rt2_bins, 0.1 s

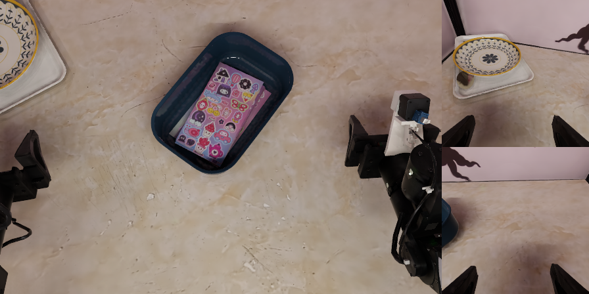R 388 -269 88, 90 1 -44, 0 -100 -2, 78. L 382 316 109, 93 3 -37, 8 -99 11, 83. Camera 158 -3 761, 29 -1 -96, -6 -100 0

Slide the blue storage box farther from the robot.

0 126 152 132 120 138 142 55 126 125 147 113 125 129 27
